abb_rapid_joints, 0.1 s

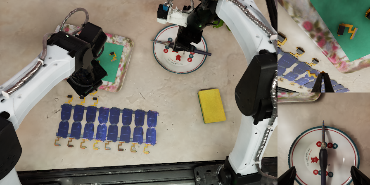R joints 5 126 109 -65 -18 -63, 452 -211 95, 10 32 -94, 93 -36 -2, 92. L joints -33 120 93 -65 7 -68, 314 81 59, -9 -6 -99, 58 -82 0, 7. Camera 92 -29 750, 27 -4 -96, -11 -99 2
T_ROB_R: MoveAbsJ [5.3,126.0,108.7,-65.1,-18.2,-62.7], vmax, fine, tool0;
T_ROB_R: g_MoveTo 92.1;
T_ROB_L: MoveAbsJ [-32.5,119.8,92.5,-65.4,6.7,-67.8], vmax, fine, tool0;
T_ROB_L: g_MoveTo 7.2;

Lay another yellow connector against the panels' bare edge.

T_ROB_R: g_MoveTo 92.2;
T_ROB_L: MoveAbsJ [-34.3,116.7,88.5,-60.7,8.9,-85.2], vmax, fine, tool0;
T_ROB_L: g_MoveTo 0.0;
